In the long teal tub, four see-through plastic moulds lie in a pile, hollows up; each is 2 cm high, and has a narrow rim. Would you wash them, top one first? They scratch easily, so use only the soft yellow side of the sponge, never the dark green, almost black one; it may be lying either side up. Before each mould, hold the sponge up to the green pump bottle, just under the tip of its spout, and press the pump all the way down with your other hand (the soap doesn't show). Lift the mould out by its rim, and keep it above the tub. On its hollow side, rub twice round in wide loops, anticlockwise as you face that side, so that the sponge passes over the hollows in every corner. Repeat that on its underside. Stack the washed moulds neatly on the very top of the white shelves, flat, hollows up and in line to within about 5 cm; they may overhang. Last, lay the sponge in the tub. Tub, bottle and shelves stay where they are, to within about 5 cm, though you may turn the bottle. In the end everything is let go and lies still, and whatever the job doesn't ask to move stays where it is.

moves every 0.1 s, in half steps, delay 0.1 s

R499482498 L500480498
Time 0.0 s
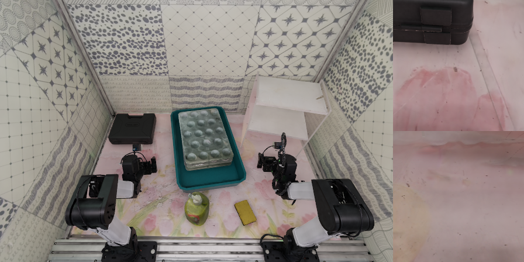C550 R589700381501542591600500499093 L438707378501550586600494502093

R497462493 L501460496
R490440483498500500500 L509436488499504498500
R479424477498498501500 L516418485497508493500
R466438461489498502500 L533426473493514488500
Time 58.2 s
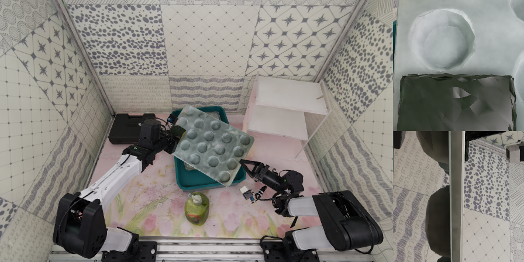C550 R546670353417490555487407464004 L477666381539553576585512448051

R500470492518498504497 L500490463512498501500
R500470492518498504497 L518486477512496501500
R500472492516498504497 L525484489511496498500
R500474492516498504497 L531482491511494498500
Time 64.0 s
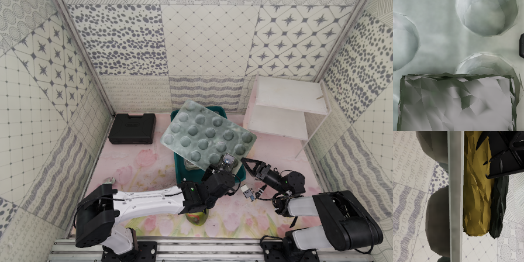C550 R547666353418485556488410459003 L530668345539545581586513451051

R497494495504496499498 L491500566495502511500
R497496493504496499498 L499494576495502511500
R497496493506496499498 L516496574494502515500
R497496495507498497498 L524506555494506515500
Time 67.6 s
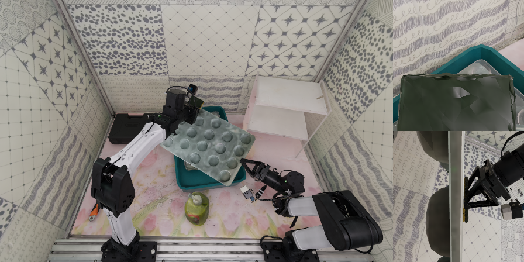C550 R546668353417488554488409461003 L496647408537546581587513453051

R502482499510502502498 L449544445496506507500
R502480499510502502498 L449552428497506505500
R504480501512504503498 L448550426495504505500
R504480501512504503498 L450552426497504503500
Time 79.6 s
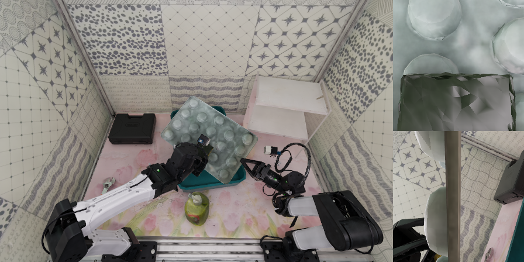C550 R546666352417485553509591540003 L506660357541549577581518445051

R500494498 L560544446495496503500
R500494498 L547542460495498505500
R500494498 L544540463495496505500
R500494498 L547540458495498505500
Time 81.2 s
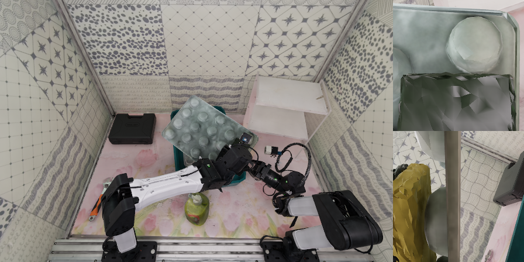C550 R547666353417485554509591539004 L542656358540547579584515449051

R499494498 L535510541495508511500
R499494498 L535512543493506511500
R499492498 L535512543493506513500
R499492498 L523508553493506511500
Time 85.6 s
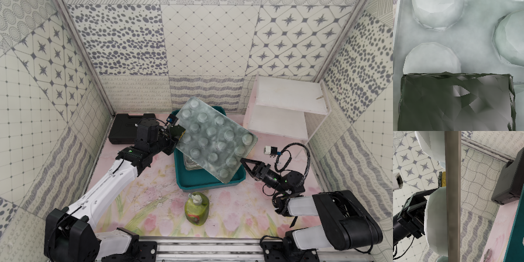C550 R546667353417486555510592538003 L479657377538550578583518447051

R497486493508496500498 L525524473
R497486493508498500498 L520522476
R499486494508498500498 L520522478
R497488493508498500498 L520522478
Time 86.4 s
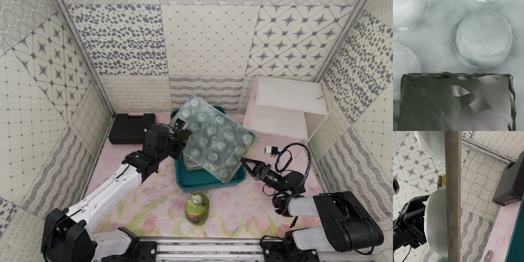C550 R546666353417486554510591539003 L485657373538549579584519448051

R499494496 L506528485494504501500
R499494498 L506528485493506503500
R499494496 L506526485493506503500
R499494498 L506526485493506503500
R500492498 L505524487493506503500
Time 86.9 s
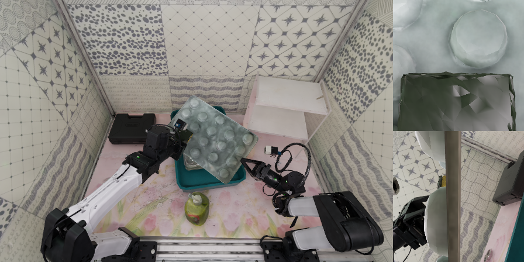C550 R546666353417486554510591539003 L486658372538549578584518448051

R500490498 L505520489495504503500
R500488498506500501498 L506516491496504501500
R500486498508500502498 L504514493
R500484498508500502498 L503510495
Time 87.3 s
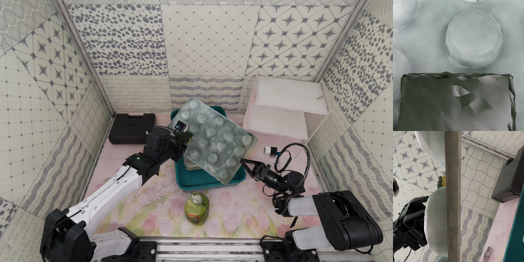C550 R546667353417487554510592538003 L486659371538550578583518448051

R502484499510502502498 L503508497
R502482499510502502498 L501506496
R502482499510502502498 L500506498
R502482499510502502498 L500506498
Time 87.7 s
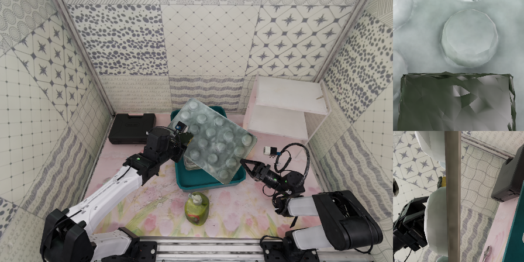C550 R546667353417487554510592538003 L486660371539550577583518447051

R502482499510500502498 L498506500
R500482498510500500498 L498504500
R500482498510500500498 L498504500
R500482498510500500498 L498504500
R500482498510500502498 L498504500
R500484498510500502498
R500482498510500500498
R500482498510500500498
R500482498510500500498
R500482498510500502498
R500482498510500502498
R500482498510500502498 L524506485
R500482498510500500498 L549510468
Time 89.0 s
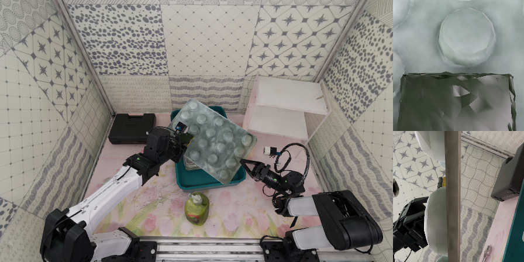C550 R546667353416487553510592537003 L487660370539551577582517446051

R500480498510500500498 L568512454
R499478496512500503498 L549508468
R499476496514500503498 L542504471502492499500
R499476496514500503498 L544506471502490499500
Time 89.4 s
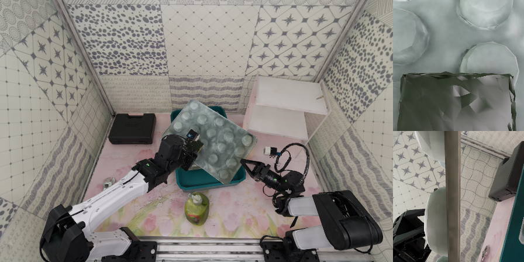C550 R547668353417488554510593536003 L497663363542552574580518443051

R497476493514500501498 L561506461502492499500
R499476494514500501498 L545506474502490499500
R499478494512500503498 L543508475502488499500
R499478494512500503498 L548508472502488499500
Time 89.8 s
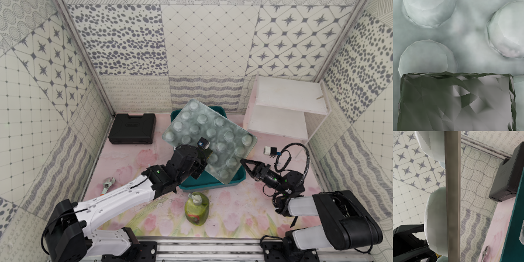C550 R546668353417488554510593536003 L506664356541553574580518443051

R499478494512500503498 L563510461503492497500
R499478494512500503498 L548506472503494497500
R499478494512500503498 L548508472500492498500
R499478494512500503498 L555506468500492498500
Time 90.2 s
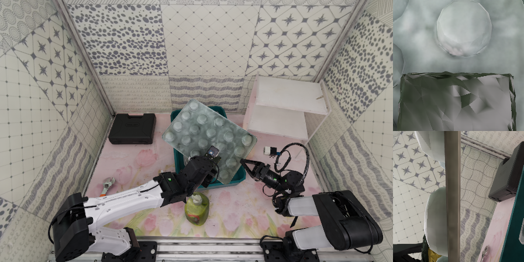C550 R546668353417488554511593536003 L514666349540551576581519444051

R501478494512500503498 L570510455
R501478494512498503498 L551510467
R501480494512498503498 L552504490
R499480494512498503498 L557496509
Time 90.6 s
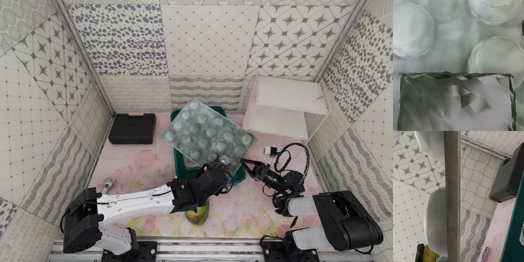C550 R546668353417488555511592537003 L523667343540550577581519445051

R501480494512500503498 L568482535
R498480491512498501498 L566476551
R498480489512496501498 L556474560
R496480489512494501498 L553466570
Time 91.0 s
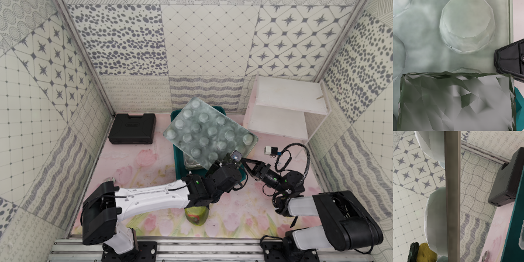C550 R547668354418488557511593536003 L533665346539552576582520445051

R495480486512494501498 L553464578
R495482486513494499498 L548466575
R495482486515494499498 L548466577
R496482489515494499498 L548466577
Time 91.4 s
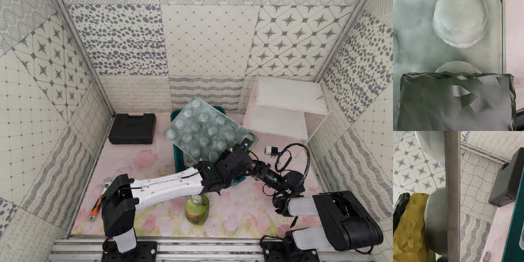C550 R547667354418488556510593535003 L542661355540552575581518445051

R496482491515496499498 L539472569
R499482494515500499498 L535476568
R502480499514502501498 L533476569
R502480499514502501498 L520472579
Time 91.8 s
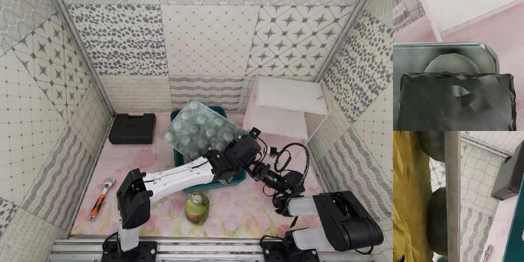C550 R546668353417488554509593535003 L549656363540553575581518444051

R502480499514502501498 L501474582
R502480499514504501497 L465478580
R504480499514504501497 L440478580504496499500
R504480501514504501497 L419480582504494499500
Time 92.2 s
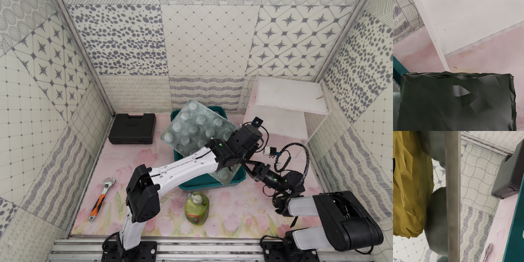C550 R546668353416488553509593535004 L551654371542553573580516442051

R506476501516504502497 L426478571508492500500
R506472499520504503498 L418474569508490502500
R506470499520506503498 L420476568508492502500
R506468499520506503498 L412472570508494502500
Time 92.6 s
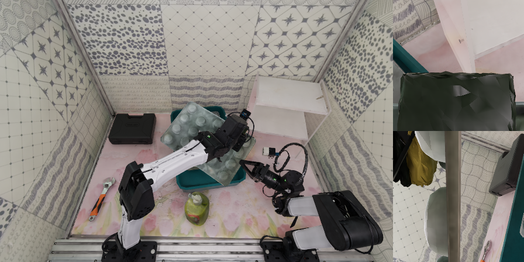C550 R546669353416490553509594533003 L542653379542554573580515442051

R506466499522506503498 L425468558510494500500
R505466497522504503498 L422466562510492500500
R505466497520504503498 L424468560510494500500
R505466497520504503498 L416464567510496500500
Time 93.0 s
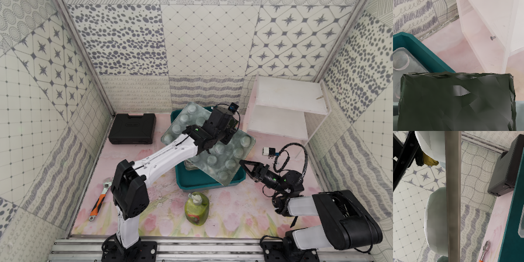C550 R546669353416490553510594533003 L532652386541555573580515443051

R505466497520502503498 L425462558511494498500
R503466495520502503498 L424464560510494500500
R502466492520500503498 L427462559510496500500
R502466492520500503498 L419458565510496500500
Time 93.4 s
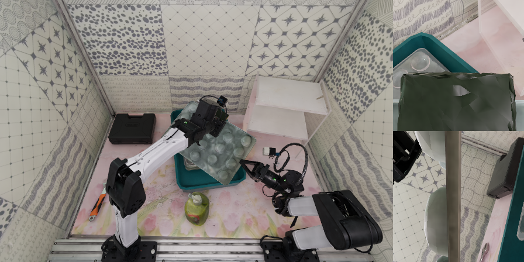C550 R546669353417490554510594533003 L523651393541555573581515443051

R502466492520500503498 L427456557510494500500
R502466492520500503498 L424456560510494500500
R502466492520500503498 L430456560510496500500
R502468492518500504498 L426454569511496498500
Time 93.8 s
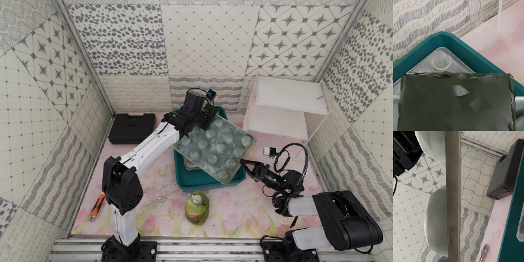C550 R546669353417490554511593534003 L512649400541555573581515443051

R502472492516500504498 L440462562510496500500
R501474494514500503498 L435478540510496500500
R501476494514500503498 L428490518510498500500
R501476494514500503498 L438490512510498500500
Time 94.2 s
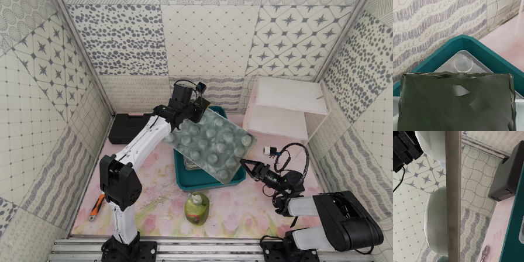C550 R546668353417489554511593535003 L503647406541555573581515444051

R501472494516500504498 L430488490510496500500
R501470494518500504498 L435486472512496501500
R501470494518500504498 L435494454512496501500
R504468499518504504498 L432494449512496501500
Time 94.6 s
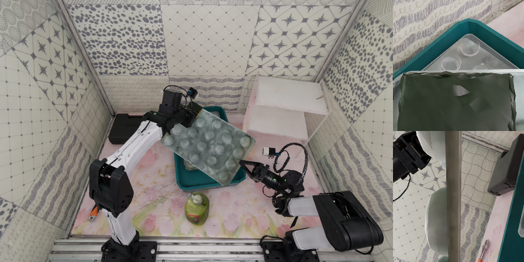C550 R546669352415490553510594534003 L494651402541556572581514443051

R504468499518504504498 L435498452513496499500
R504468499518504504498 L437498454515496499500
R504468499518504504498 L439496455515498499500
R503468497518502504498 L439496455515498499500
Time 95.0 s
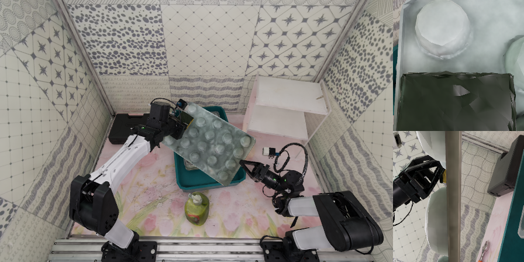C550 R546669353416490553510594534003 L485656391540556572582514444051

R503468497518502504498 L439496455515498499500
R501470494518500504498 L461498446515498499500
R501470494518500502498 L486500439515498499500
R501470494518500502498 L497490460512498501500
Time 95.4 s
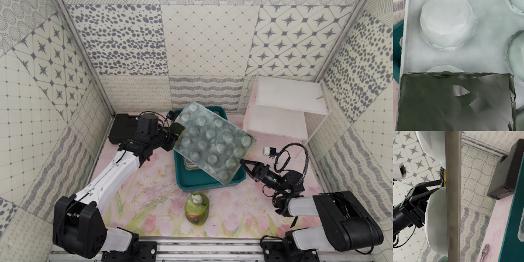C550 R546669353417490554511593534003 L477661380540555573582514444051

R499472494518500502498 L524486469512496501500
R499472494516498504498 L547484474510496500500
R499476494514498503498 L564492464509496498500
R498476489514496501498 L545490476509494498500
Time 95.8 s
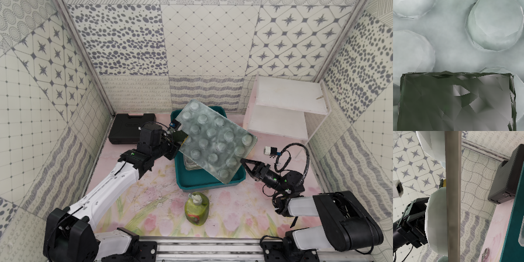C550 R547668354418488556511593535004 L482662373541554573580516443051

R496476489514494501498 L540490479509490498500
R496476489514494501498 L545488476509488498500
R496476489514496501497 L562488465509490496500
R495476488514496501498 L545490476507492496500
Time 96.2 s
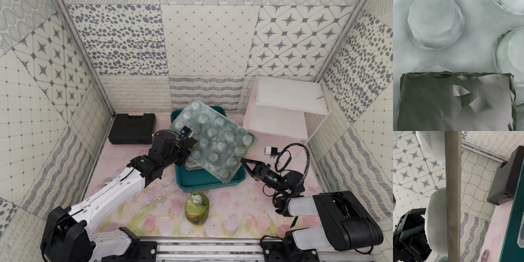C550 R547668354418488556511593535004 L492664366541554573580518442051

R495476488514496503497 L517468473507490496500
R496476491514496503498 L500446465507488496500
R498478491514496503497 L498426448507490496500
R499480496512500503498 L490420436508492494500
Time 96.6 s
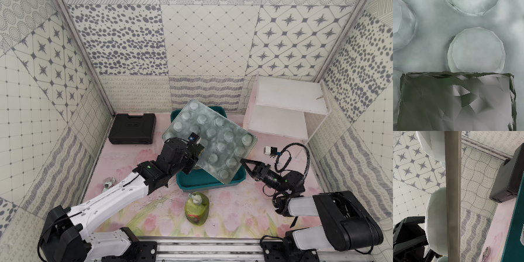C550 R546667353417487554510592537004 L498663359541555573579518442051

R502484500510502502497 L480416436508490492500
R503492503506504501498 L472412436511486490500
R505498505 L476418462513486489500
R505500505 L472422461513486487500
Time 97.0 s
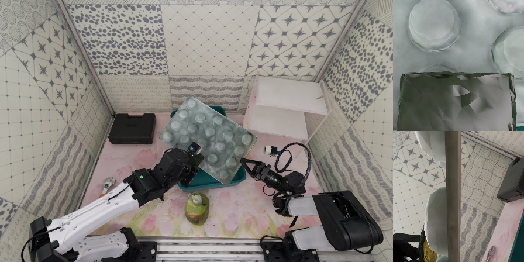C550 R546665352416484552508591541004 L497659345541558571577519440051

R505500505 L469430456513486487500
R505498503 L470428444513488487500
R503498503 L471430458514486485500
L470436472511484486500
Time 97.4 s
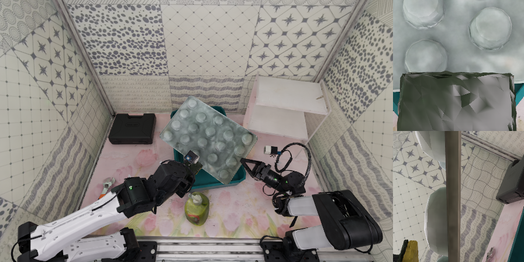C550 R546665352416484553509591541003 L494656334541558571577520439051

L474438479511482486500
L478436480512484484500
L479436485512486482500
L479438493513484480500
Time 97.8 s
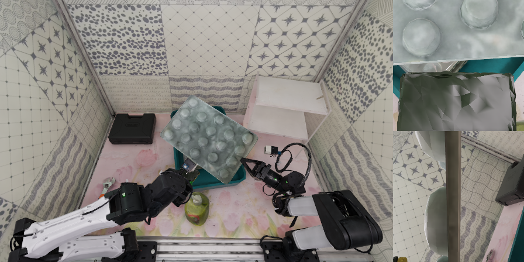C550 R546665353417484553509591541003 L492654327539558571577522440051

L482438498511486480500
L486438499511486480500
L488438499511486480500
L488440497511488480500
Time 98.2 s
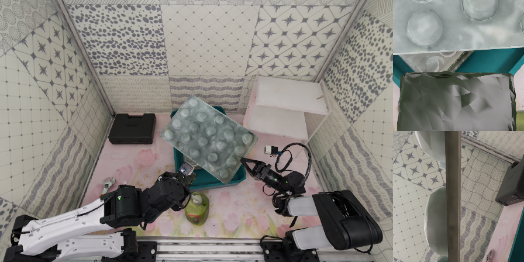C550 R546665353417484553509591541004 L490653324538558572577523441051

L488442499511488480500
R500498498522504487498 L490444506511488480500
R500498498541508473498 L493444511511488480500
R500500498573514451498 L495444513511488480500
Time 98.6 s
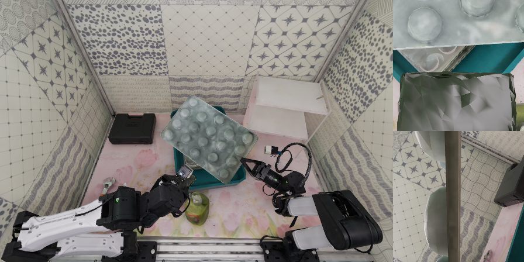C550 R546665353417484553512589545003 L489653322538558572578523441051

R500500498597520437498 L497444514511490478500
R499500498614522426498 L499444514511490478500
R499498498622524420498 L499444514511490478500
R499498498626526417497 L501450513509492480500
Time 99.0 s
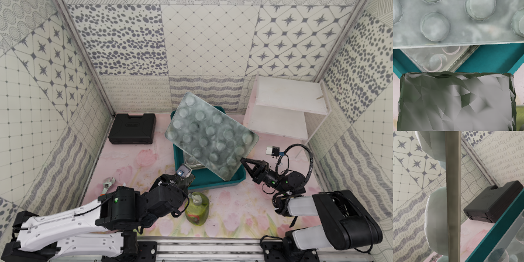C550 R546665352417484553538554575004 L488651323537556574579523443051

R499500498629526415497 L504466509506494485500
R500500498629526415497 L503484505502498492500
R500500498629526415497 L503496503
R500502498629526415497 L502500500
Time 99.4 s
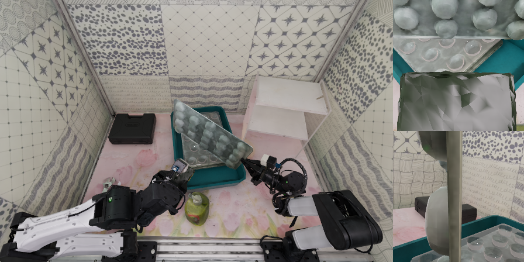C550 R546665352417484554556482581004 L488646324539551577582518446051

R499502498627526415498
R499502498627526415497
R499504498627526415497
R499504498610524425497
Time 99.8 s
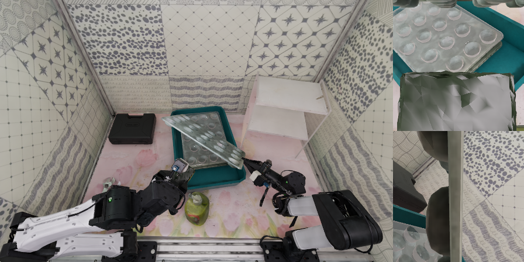C550 R546665353417484554542419541004 L489646324539551577582518446051

R499504498593520436497
R499504498561512459497
R499506498533508475497
R499506498513502489497
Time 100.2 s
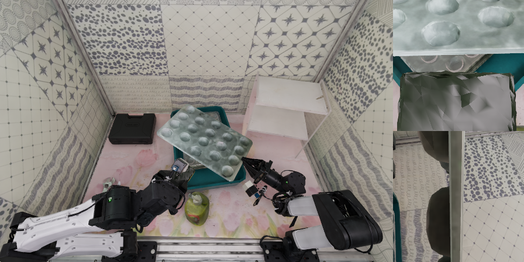C550 R546665353417484554517402497004 L489645324539551577582518446051

R500506498503500495498
R499506498
R499506498
R499506498
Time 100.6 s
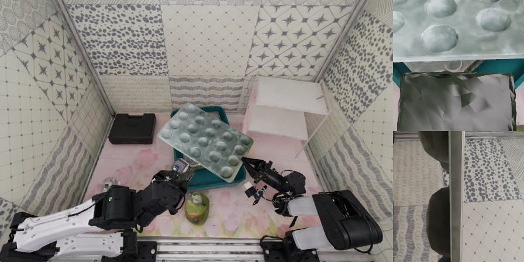C550 R546665353418484554514401491004 L489646324540551576582518446051

R500506498
R499506498
R499506498
R498504500
hold
R500504500
R500506502
R500508502
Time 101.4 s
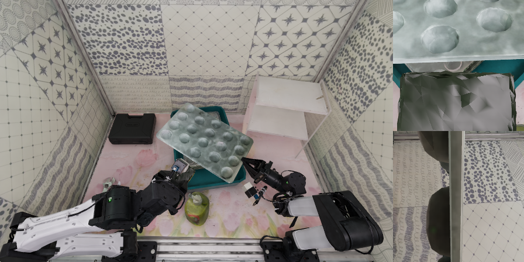C550 R546665352417483553514401490004 L489646324540551576582518445051

R500510502
R499510504
R499510504
R499510504
R501508504
R501510504
R500510502
R500508502
R500508502
R501508504
R500508502
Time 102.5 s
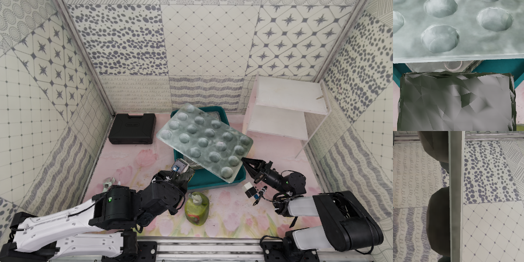C550 R546665352417484553514401491004 L489646324540551576582518445051

R500506502
R500504502
hold
hold
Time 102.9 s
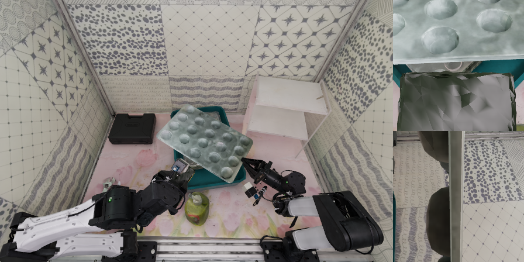C550 R546665352417484554514401493004 L489646324540551576582518445051

hold
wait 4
R499480504504502501497 L498502500499508506500
R501462506504504501497 L494506499496518509500
R505430514510512502497 L490510500490528514500
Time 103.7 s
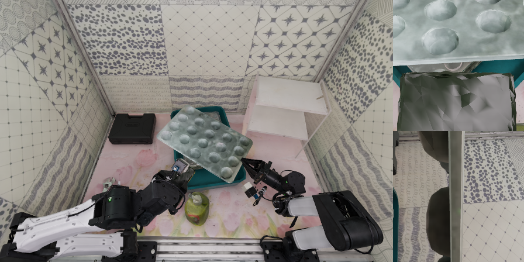C550 R546666353417485554513401494004 L488646324540552576581519444051

R508406520516518504497 L489514495488536518500
R507424522512520503497 L496512491489536514500
R512434527508526502497 L501516486489540514500
R519436533506532501497 L501520486488542516500
